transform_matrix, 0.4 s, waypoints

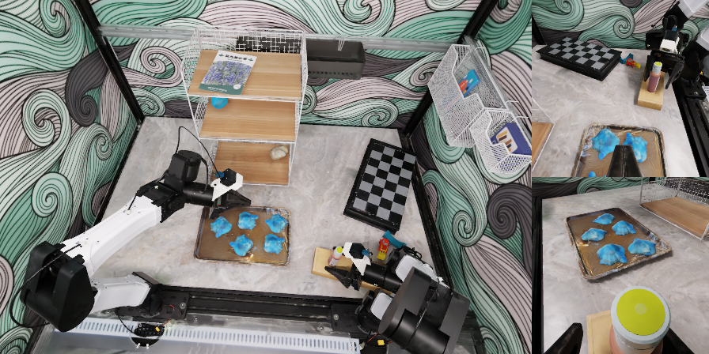R 144 -205 79, 39 86 -33, 90 -43 -3, 61. L 232 50 226, 6 -93 -36, -100 -7 1, 0. Camera -132 -21 894, 56 3 -83, 6 -100 1
right matrix: 0.164 0.904 0.395 0.144 0.284 -0.426 0.859 -0.205 0.945 -0.029 -0.326 0.079; gripper: 0.061
left matrix: 0.034 -0.998 0.061 0.232 -0.356 -0.069 -0.932 0.050 0.934 0.010 -0.358 0.226; gripper: 0.000

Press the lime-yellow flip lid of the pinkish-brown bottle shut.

right matrix: 0.115 0.893 0.434 0.154 0.232 -0.449 0.863 -0.207 0.966 0.002 -0.259 0.095; gripper: 0.062
